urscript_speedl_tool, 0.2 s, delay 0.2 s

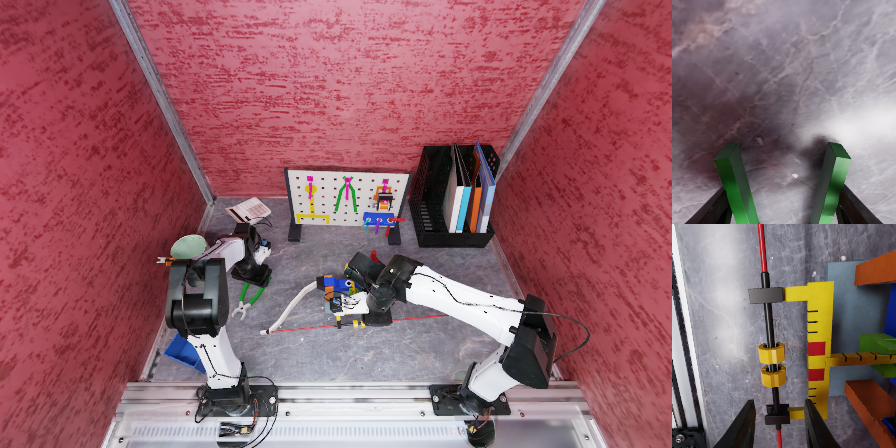R 98 743 289, -14 99 2, -6 -3 100, 34. L -256 862 454, 3 100 8, 95 0 -31, 71. Camera 879, 1 77 63, 100 -2 0

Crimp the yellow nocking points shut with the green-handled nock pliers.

speedl(in_tool([-0.014, 0.011, -0.025, -0.08, 0.29, 0.16]), a=5) # right
rq_move(164) # right
speedl(in_tool([0.074, 0.041, -0.067, -0.03, 0.34, 0.05]), a=5) # left
rq_move(75) # left
